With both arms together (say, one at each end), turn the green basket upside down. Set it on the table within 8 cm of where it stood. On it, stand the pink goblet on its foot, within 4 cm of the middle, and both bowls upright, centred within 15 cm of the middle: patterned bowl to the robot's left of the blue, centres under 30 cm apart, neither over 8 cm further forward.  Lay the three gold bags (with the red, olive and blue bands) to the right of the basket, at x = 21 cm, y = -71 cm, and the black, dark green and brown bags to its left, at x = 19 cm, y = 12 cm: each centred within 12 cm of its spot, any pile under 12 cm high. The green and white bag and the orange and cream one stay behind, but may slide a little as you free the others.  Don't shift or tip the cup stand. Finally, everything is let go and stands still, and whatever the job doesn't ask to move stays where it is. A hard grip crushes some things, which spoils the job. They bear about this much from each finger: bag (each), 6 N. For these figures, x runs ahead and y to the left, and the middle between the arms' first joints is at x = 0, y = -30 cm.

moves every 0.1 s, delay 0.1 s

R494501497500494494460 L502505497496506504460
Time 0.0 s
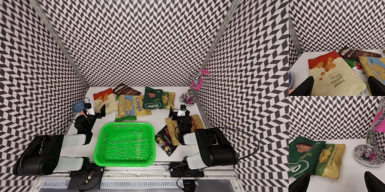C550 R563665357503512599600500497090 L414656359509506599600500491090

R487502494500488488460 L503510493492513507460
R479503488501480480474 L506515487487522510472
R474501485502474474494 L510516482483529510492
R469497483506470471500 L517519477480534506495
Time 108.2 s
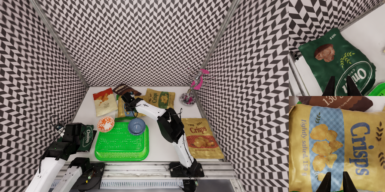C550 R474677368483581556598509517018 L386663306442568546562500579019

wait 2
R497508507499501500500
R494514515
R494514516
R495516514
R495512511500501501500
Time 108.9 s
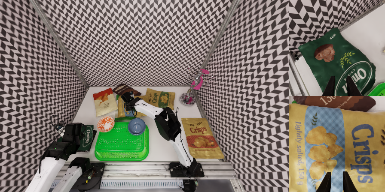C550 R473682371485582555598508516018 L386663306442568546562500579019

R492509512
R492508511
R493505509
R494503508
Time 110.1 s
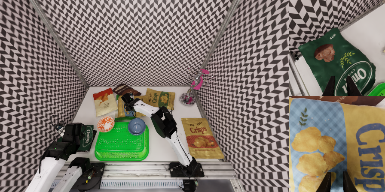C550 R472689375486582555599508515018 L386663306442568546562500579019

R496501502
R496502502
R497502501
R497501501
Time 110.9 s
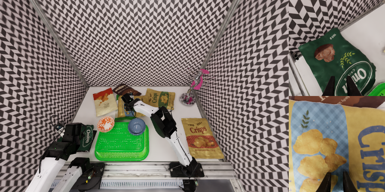C550 R471690376484581556599509515018 L386663306442567546562500579019

R499502499
R499504499
R499505499
R499506499
R500506499
R500506499
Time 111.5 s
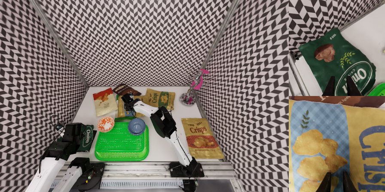C550 R471690376484581556598509515018 L386663306442567546562500579019

R500506498
R500507498
R500508498
R501509498
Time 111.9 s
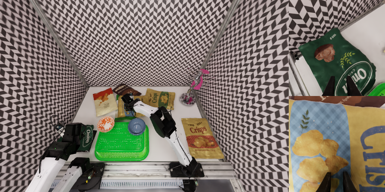C550 R470691377484581557598509515018 L386663306442567546562500579019

R501509497
R501510497
R501511497
R500500500500500500500
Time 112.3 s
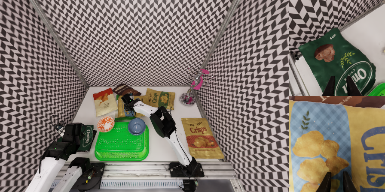C550 R470691377483580557598510515018 L386663306442567546562500579019

hold
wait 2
R500500500500500500490
R500500500500500500490
R500500500500500500495
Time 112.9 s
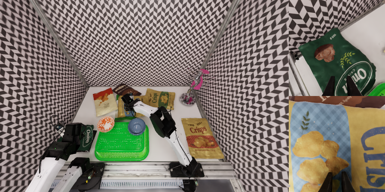C550 R470691377484580557598510515010 L386663306442567546562500579019

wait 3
R500492499
R500485500
R500475498
R500465498
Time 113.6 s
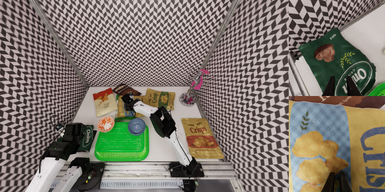C550 R470691377484581557598509515007 L386663306442567546562500579019

R501455494
R503446492
R504451492
R503457495
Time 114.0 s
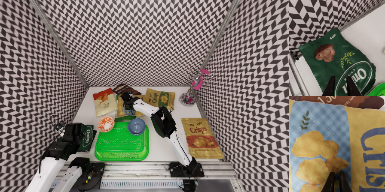C550 R471685376485582555599508515007 L386663306442567546562500579019

R502465497503500502500
R501472498502500502500
R500474498502501502500
R499473499503501503500
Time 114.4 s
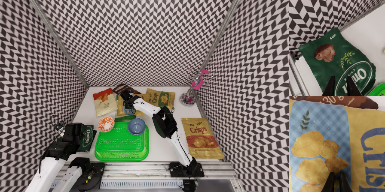C550 R471682376486582555599508515007 L386663306442567546562500579019

R499474500503500503500
R499479500503500503500
R499489500
hold
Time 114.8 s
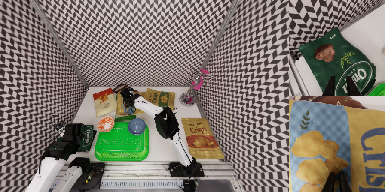C550 R471675376483580557598510515007 L386663306442567546562500579019

R499507500
R499507500
R499507500
R499507500
R499507500
R499507500
R500506500
R500506500
R500506500
R500506500
R500506500
R500505500
R500503500
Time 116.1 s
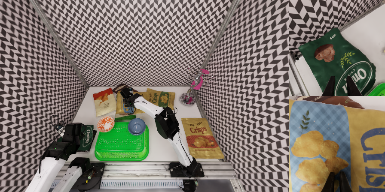C550 R471675376483580557598510515007 L386663306442567546562500579019

hold
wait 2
R519495496498507500500
R536489493497514500500
R560481489496521500500
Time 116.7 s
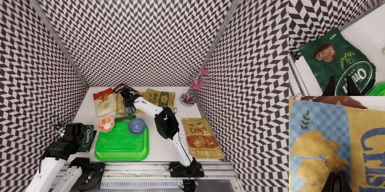C550 R471675376483581557598510514007 L386663306442567546562500579019

R575462488498526501500
R585449490501526502500
R588447489502525502500
R587458483501518500500
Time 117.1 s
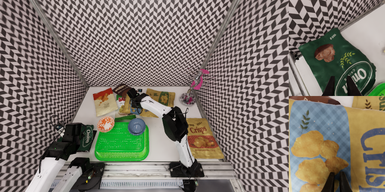C550 R491672370496584554599510491007 L386663306442567546562500579019

R585467478499513498500
R583475474498506497500
R580477471499501497500
R577482466499494497500
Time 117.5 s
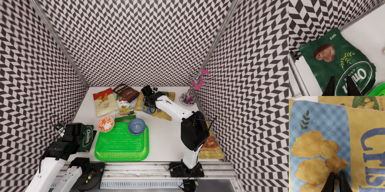C550 R517664364505585553597510476007 L386663306442567546562500579019

R572485463499490497500
R566491461500487498500
R562497459500485498500
R557504455501486498500
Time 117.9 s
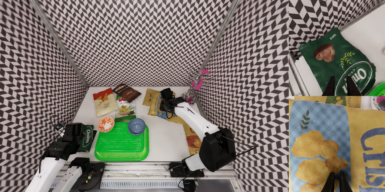C550 R543662351505586551597507478007 L386663306442567546562500579019

R553508453501487498500
R549512451501491498500
R548515451501494498500
R546520451500500498500
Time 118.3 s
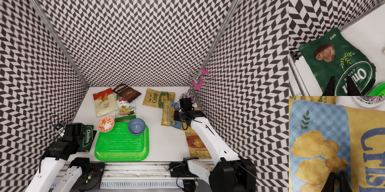C550 R563666335505587549598505482007 L386663306442567546562500579019

R545523451500505498500
R539526454500509498500
R536529457500511498500
R522529473500507498500
